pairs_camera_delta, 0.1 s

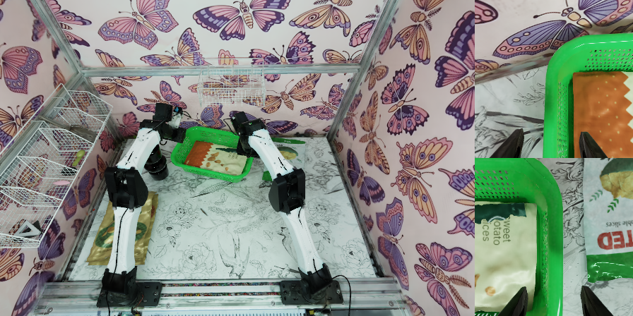R 60 -20 981, 13 30 95, 97 18 -18, 50. L -275 -108 1042, 11 1 99, 96 27 -10, 49. Camera 888, -1 -63 -77

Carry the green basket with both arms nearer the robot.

R: position x=+3 y=+14 z=+34 rotation rx=+1.1 ry=-0.4 rz=+0.3 grip=+1 | L: position x=+0 y=+16 z=+39 rotation rx=+0.1 ry=-0.1 rz=+0.0 grip=+1
